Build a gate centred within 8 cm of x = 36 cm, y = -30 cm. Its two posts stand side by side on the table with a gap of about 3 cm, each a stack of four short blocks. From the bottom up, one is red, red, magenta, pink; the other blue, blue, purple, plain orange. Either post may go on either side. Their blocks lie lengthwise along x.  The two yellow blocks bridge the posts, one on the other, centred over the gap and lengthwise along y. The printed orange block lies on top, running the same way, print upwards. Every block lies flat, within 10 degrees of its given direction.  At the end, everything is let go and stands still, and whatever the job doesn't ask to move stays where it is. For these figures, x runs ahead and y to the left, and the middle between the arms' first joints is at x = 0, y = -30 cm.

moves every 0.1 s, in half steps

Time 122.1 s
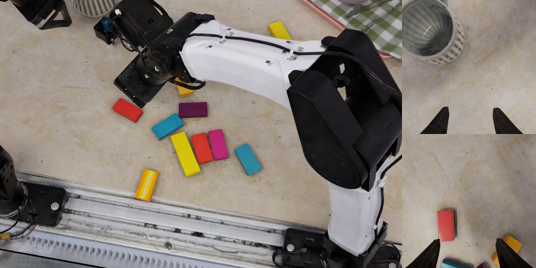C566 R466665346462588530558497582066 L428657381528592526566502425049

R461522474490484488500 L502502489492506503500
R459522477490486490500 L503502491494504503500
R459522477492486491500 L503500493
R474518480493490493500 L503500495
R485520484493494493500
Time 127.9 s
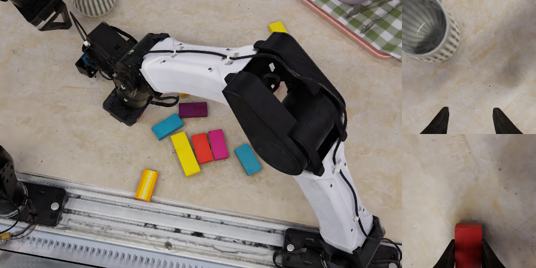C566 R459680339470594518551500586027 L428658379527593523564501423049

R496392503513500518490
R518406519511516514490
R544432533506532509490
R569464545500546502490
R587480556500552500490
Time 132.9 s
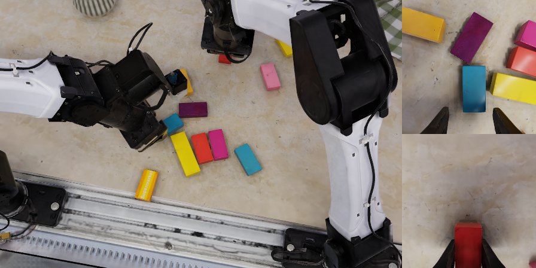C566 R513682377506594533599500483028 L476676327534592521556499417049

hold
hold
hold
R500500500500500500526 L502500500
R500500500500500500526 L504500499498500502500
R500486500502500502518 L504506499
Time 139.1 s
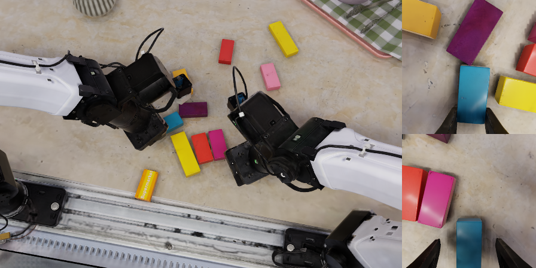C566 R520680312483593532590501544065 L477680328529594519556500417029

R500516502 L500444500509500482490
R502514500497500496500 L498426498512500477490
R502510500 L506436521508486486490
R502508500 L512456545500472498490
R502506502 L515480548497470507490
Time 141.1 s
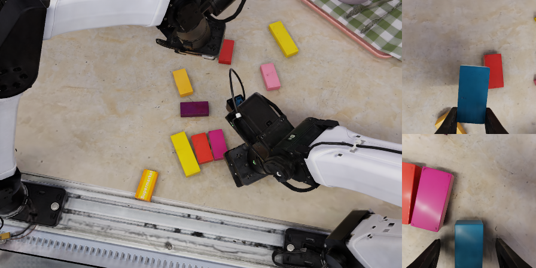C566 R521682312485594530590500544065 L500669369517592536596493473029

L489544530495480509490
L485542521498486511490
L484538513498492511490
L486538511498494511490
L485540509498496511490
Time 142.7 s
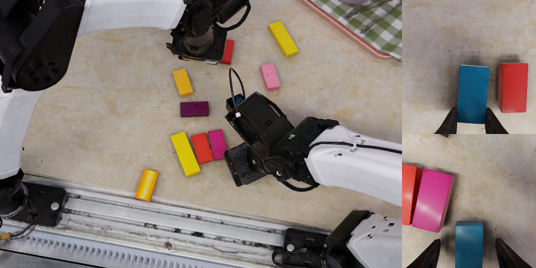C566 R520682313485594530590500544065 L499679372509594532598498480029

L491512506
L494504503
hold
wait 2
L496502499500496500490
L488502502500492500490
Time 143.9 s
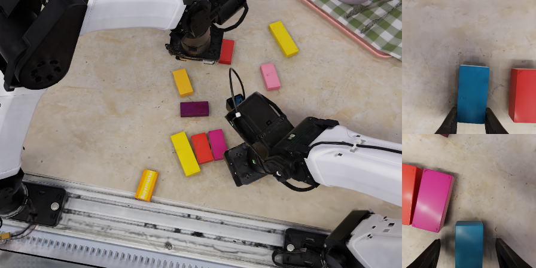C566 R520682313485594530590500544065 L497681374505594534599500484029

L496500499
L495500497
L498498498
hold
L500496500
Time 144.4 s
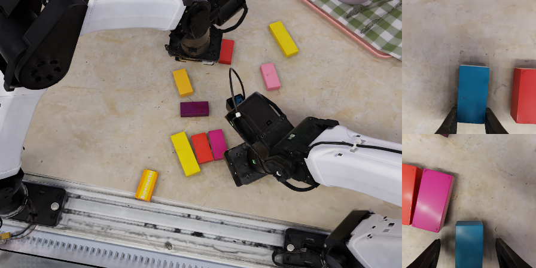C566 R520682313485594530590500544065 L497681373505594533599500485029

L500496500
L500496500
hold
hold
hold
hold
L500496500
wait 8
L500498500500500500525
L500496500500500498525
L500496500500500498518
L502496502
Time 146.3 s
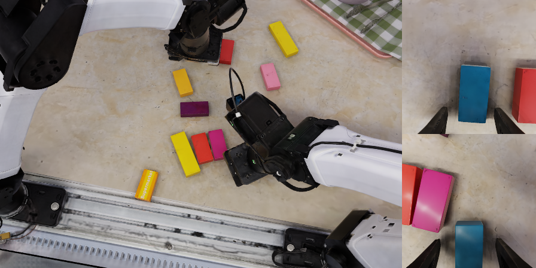C566 R520682313485594530590500544065 L496681373504594533599501486052

hold
hold
L504488499502500498500
L504476499503502495500
R502500498500500500460 L504446499506502491500
R502500498500500500460 L502424500510500486500
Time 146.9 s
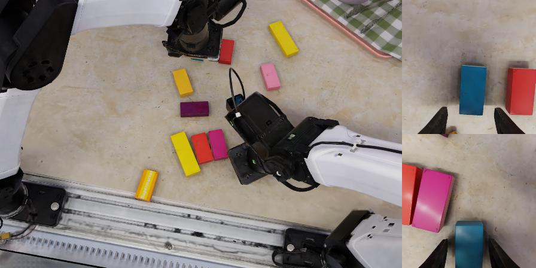C566 R520682313485594530590500544047 L496678374506594535599499486053

R502500500500500500470 L502418500510500486500
R502500500500500500488 L489438473506504491537
R502500498500500500489 L474464446500506500537
R500500498498500500489 L468488435497508505520
R500490498502500502490 L469498428497508505500
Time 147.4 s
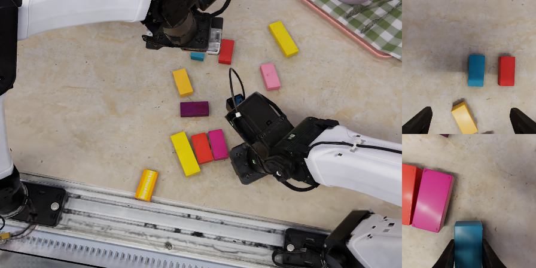C566 R520682313485594530590500544029 L492664368512591539599494484089

R500480500505500505490 L472506422497510505500
R500470500507500507490 L467510417497510505500
R500476500505500507490 L482506444498506502500
R500472498505500507490 L485506448500504500500
R502466498507500507490 L480510443500504500500
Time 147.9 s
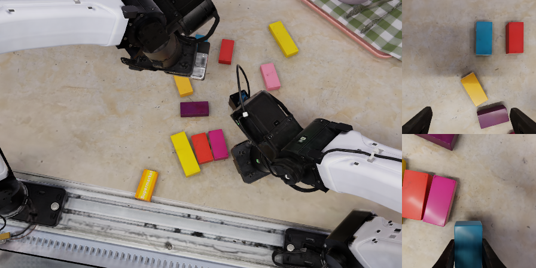C566 R520678313481592534590502544029 L486664356512592536598495480089

R500454498510500510490 L468516424499506504500
R498464498508500509490 L480510445
R490468522503506504490 L481506449502504502500
R481470544498512500490 L473512442500504502500
R475464565498518500490 L460518426499506506500
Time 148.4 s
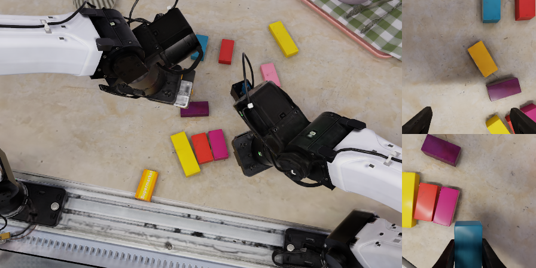C566 R519671315479590537590503543029 L479665343512593534597497476089

R483472552500516502490 L476512445
R486482555500518500490 L477510451501504504500
R485490562498522498490 L472514448
R476490581498526498490 L464518433499504506500
R481488566502522500490 L473512450499502506500
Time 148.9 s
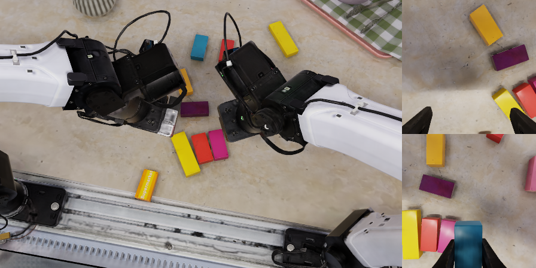C566 R515667327484591538594504533029 L473666330513593533596497471089

R483488566502522502490 L478510465
R484492570500524500490 L481512471501500506500
R477492587500526500490 L476514468501502508500
R483496566500522500490 L481512473501502508500
R485498562500522500490 L485508482501500506500
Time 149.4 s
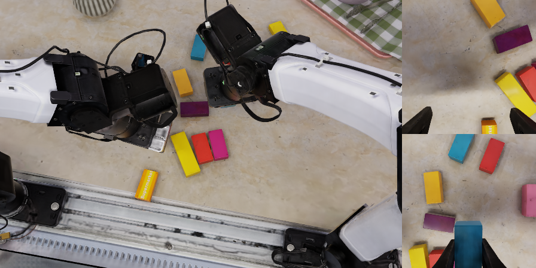C566 R509665342488591539598504520029 L470667323513594532595497469089

R485500566498524498490 L485510486501498506500
R480500583498526498490 L485510484499500506500
R487502565500522498490 L487510486501500506500
R491504561497522496490 L490510488501500506500
R489508563495524497490 L489510486501502508500
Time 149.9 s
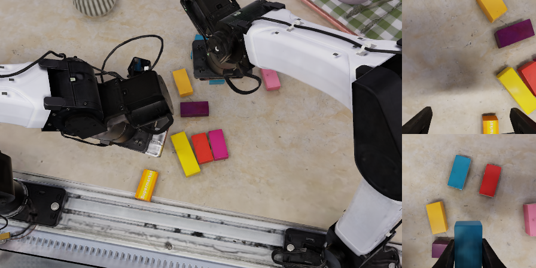C566 R504664355492592540600505508029 L469667321513594532595497469089

R482510580495528497490 L487510486501502508500
R492510558497522496490 L488510490501500508500
R495514554495524497490 L489510494501500506500
R494518558493524495490 L491508497501500506500
R487518575495526497490 L493508497501500506500
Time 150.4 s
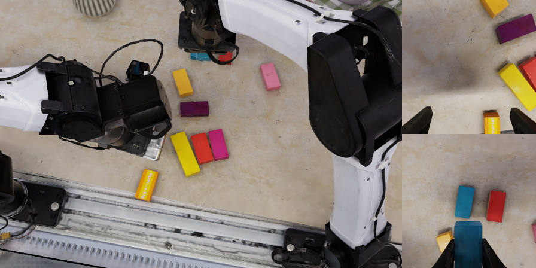C566 R500665368496592539600506496029 L468667320513594532595498469089

R490532567495524495490 L493508497
R498542547493520493490 L494508499
R502544532493516493490 L496508499
R506538521495512493490 L496508499
R510536510495508493490 L496508499
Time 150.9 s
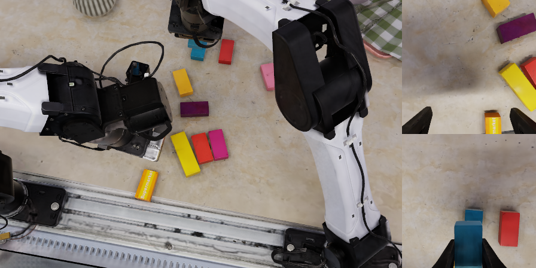C566 R496670379501593537599505486029 L468667319512594532595499469089

R511532506495506493490 L498506498
R509534505495504495490 L498504500
R509534505495504495490
R509528505497504494490
R507528505497504494490
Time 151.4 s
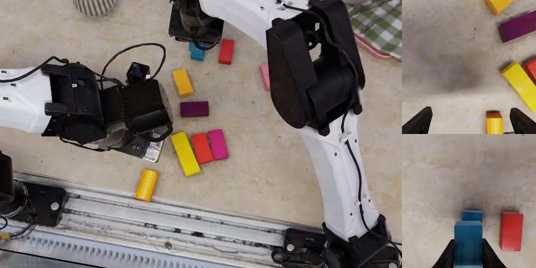C566 R496673379503594535599503485029 L467668319511594532595500469089

R507528505497504494490
R507530505497504494490
R507528505497504494490
R507522505497504494490
R507518505
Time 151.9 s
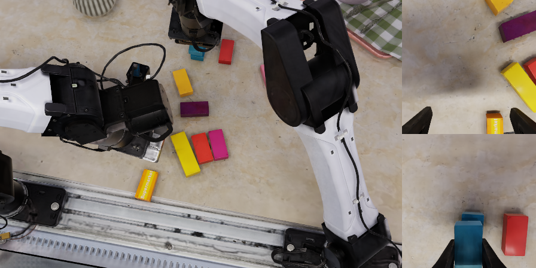C566 R496676379504594533599502484029 L467668319511594532595500469089

R507514503
R509514503
R509514503
R509514503
R506510501
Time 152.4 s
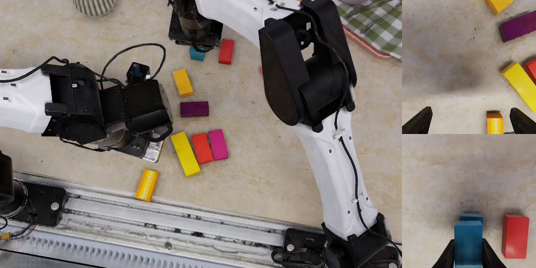C566 R497677379505594533599500484029 L467668319511594532595500469089

R504504501
hold
hold
hold
R498498500502498502525
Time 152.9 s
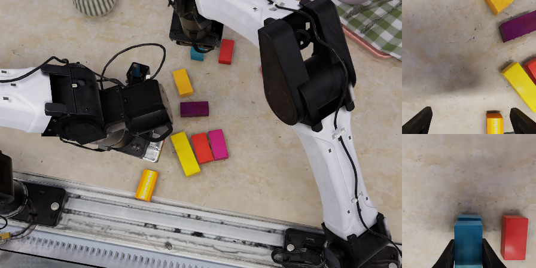C566 R497678379506594532599499483029 L467668319511594532595500469089

R498498500502498502525
R500500500500498502518
hold
hold
hold
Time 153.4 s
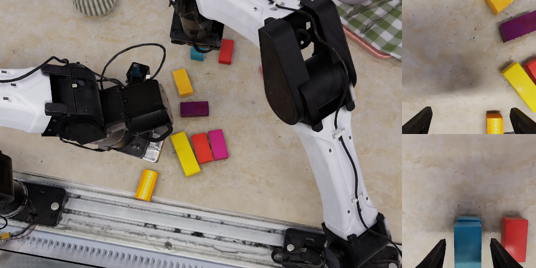C566 R498678380506594533598500483052 L467668319511594532595500469089

R497482496502498502500
R496464499507498505500
R494432501512498508500
R492400503516498511500
R491382508521498513500
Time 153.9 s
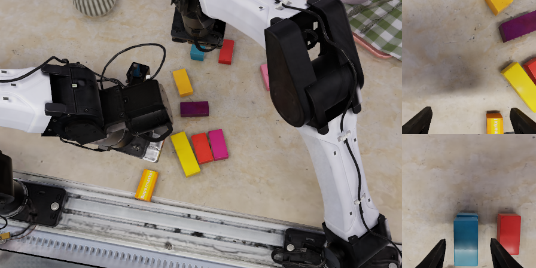C566 R498673379504593536598502483052 L467668319511594532595500469089

R516400485514496510489 L516500499502514500500
R540430460507494503489 L532498498502528500500
R547460455500494500493 L538498499504530497500
R551478456500492500500 L546492498503536495500
R550484459502490502500 L554488496503538493500
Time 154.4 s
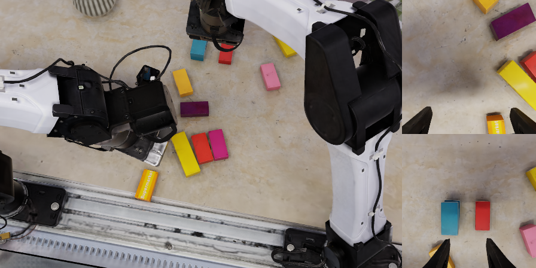C566 R505664373503592538599503484042 L469669320512594532591503459089

R552490450501488504500 L559486498503540491500
R550486452503488506500 L564484497503542491500
R549484457505488507500 L566482496502544489500
R547488457505488505500 L566482496502542489500
R547492457503486506500 L566482496502544489500
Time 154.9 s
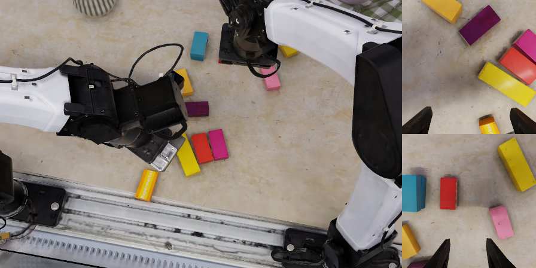C566 R521666360504593535599500488042 L477669319519594529579503438089

R547494457503486506500 L566482496502544489500
R549496455503486506500 L566482496502542487500
R548496453503486504500 L568482496502544487500
R548496453503486504500 L568484496502544487500
R547498455503486504500 L567484498502542487500
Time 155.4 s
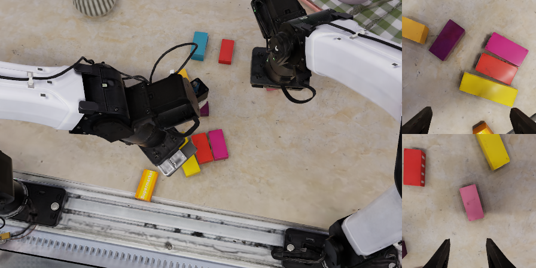C566 R535668348503594534600499492042 L485670318527593524561503421089

R548498453503484504500 L569484500503544485500
R550500452501484504500 L571486501503546485500
R538496463501486504500 L567484502501542486500
R529496468501486504500 L571492501501546486500
R523496471501486504500 L573498499501550484500
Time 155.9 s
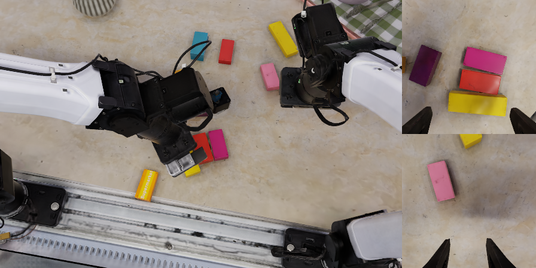C566 R546669340503594533600499495042 L492671318532593518543502410089

R516498475501488504500 L561514499500540488500
R509496484501490504500 L549520499499528492500
R498494490501490504500 L539516501499518494500
R495494493501492504500 L535508504499512492500
R498496490501494506500 L533502504499508492500
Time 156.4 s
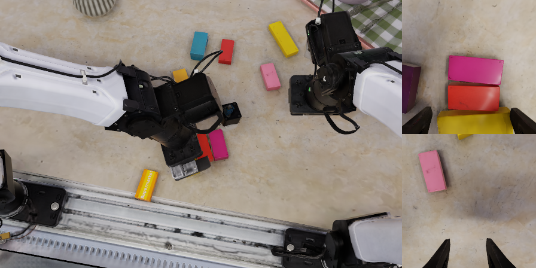C566 R550669337503594534600498499042 L496678317532594512528502404089

R500496490501494506500 L531500505499504492500
R500496490499494504500 L525504504497504494500
R495494495501494504500 L519508503498504498500
R493494495501494504500 L517510503
R491494495501496506500 L519506503498502498500
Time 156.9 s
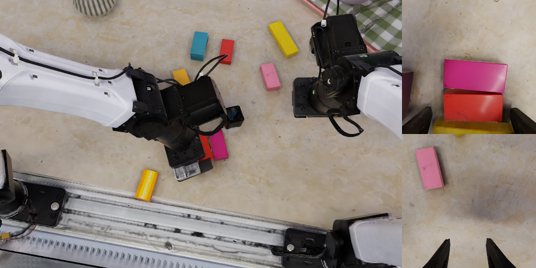C566 R551669336502594534600497500042 L497682317530595511528502404089

R491496495499496506500 L523498504497502494500
R491496495499496506500 L523492504499502492500
R491496495499496504500 L521492502499502494500
R493496497 L519492503499502494500
R496498499 L519492503499502494500
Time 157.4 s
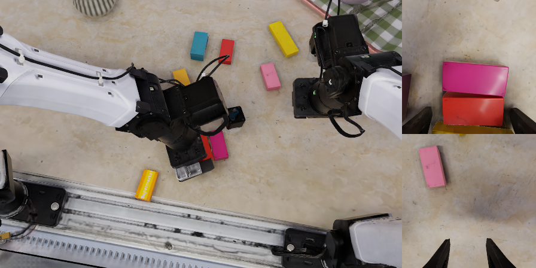C566 R550669335500594533600499501042 L497682317530595510528502404089

R496498499 L519492503499502494500
L517492503499502494500
L514494501499502494500
L511494502
L507496503
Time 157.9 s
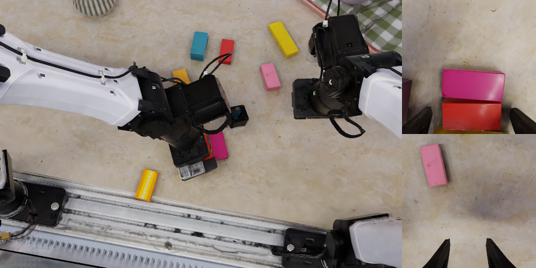C566 R550669335500594533600500502042 L499682317532594510527501404089

L504498501
hold
hold
hold
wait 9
L498500500500500500460
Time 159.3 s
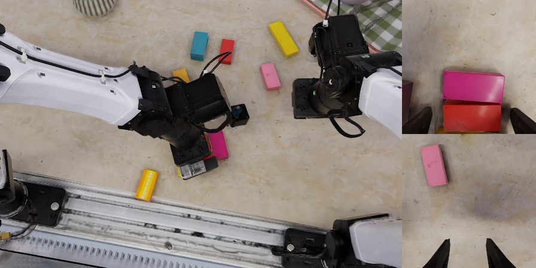C566 R550669335500594533600500502042 L500681318532594510527501404080

L498500500500500500460
L498500500500500500476
L498500500500500500489
L498500500500500500489
L498500500500500500489
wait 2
L500484500501500496490
L500468500503500491490
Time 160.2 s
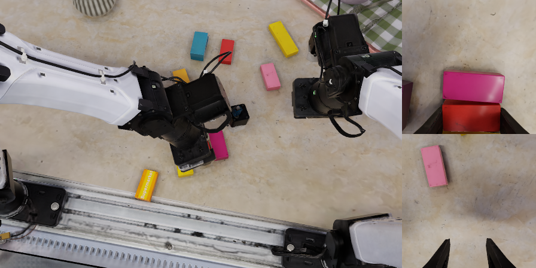C566 R550668335500594533600500502042 L500681318533594510527501404059

L500438500505500483490
L500410500508500474490
L500420500506500477490
L505438526504506487490
L505462550502514500490
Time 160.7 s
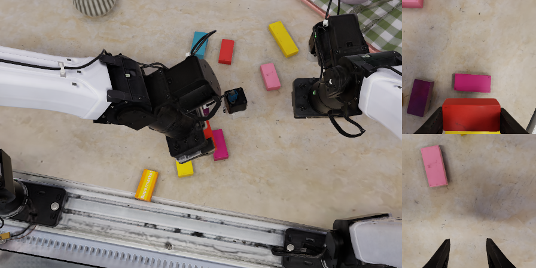C566 R550668335500594533600500502042 L501668320544589512526501403059

L507470560501516506490
L516474566501520506490
L515486562499526508490
L512496567498528511490
L511498571498528511490
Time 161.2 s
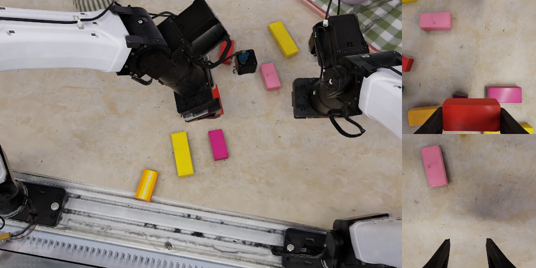C566 R550668335500594533600500502042 L505664337543590510518503402059

L513498571499530508490
L514498569499530508490
L514502569497530509490
L514506569497530509490
L512508567497530509490
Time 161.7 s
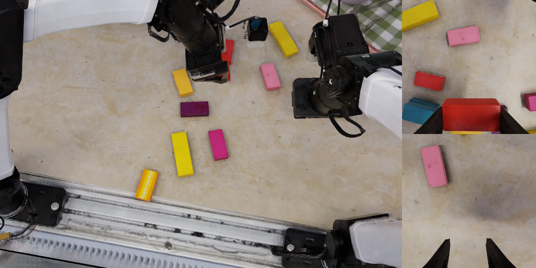C566 R550668335500594533600500502042 L509663353542591507505505400059

R481500495502498502520 L510512565495530509490
R463500488502496502520 L509514563495528509490
R452500484503496504512 L508514555495526509490
R439504476503494504500 L504522546494524509490
R434508469500496502500 L503526538494524509490
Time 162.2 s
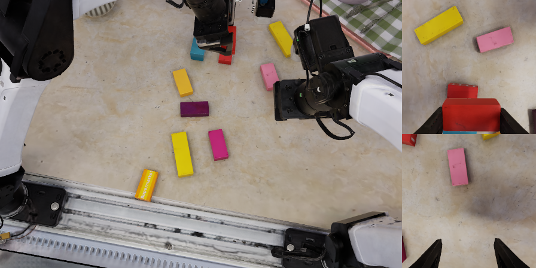C566 R542667334496593536600502507061 L513665371539592504491508401059

R431512466500496502500 L502528532492520510490
R433514465500498500500 L497538515490516510490
R437516465502500500500 L492544499487510508490
R437516467502500500500 L490546488487506508490
R437518468504502499500 L494538487489504506490
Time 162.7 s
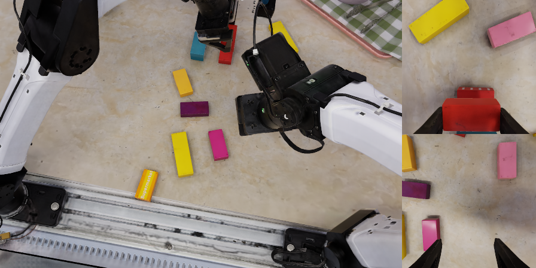C566 R523666327488592537598506517061 L514672377535594499483505402059

R438522470504502499500 L496530489491502504490
R439526474504502499500 L498524490490502502490
R443538478502502500500 L498522490490502502490
R450544484504504499500 L498526490491502504490
R457546489504504499500 L499524492492500503490
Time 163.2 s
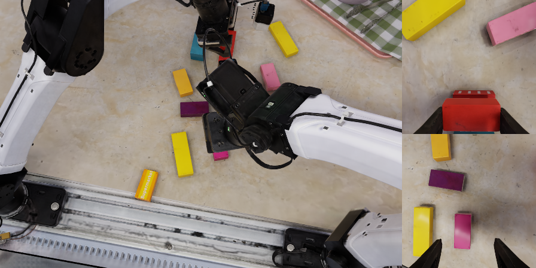C566 R510669322484592537597508522061 L514675376534594497482503402059

R477536494504504497500 L499516492492500501490
R498542498501506492500 L497510492494500501490
R510546500498506488500 L499508492494500501490
R514552500495506485500 L499508492494500501490
R516546497496504487500 L499508492494500501490
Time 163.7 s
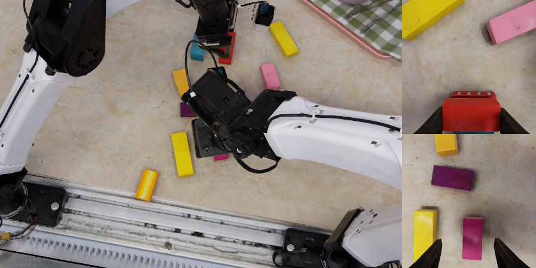C566 R505675321485592536597507521061 L514676376533594497482503402059

R516538497498504488500 L499508492494500501490
R514534498498502488500 L499508492494500501490
R514534498498502488500 L499506494
R515536495498502486500 L499502496
R513534496498502486500
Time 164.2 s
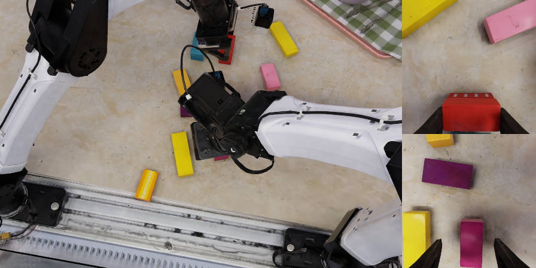C566 R505678321488593534598505521061 L514677375532594494482500402059

R514532498498502488500
R512526498498502490500
R512518500501502492500
R512516500501502492500
R512516500501502492500
R512516500501502492500
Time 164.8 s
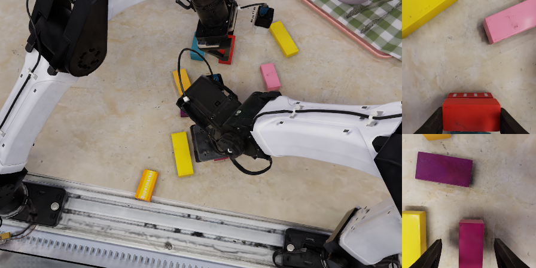C566 R506680321490594532598504521061 L514677375532594494482500402059

R512516500501502492500
R510512500501502494500
R508508499
R506506497
R505506495
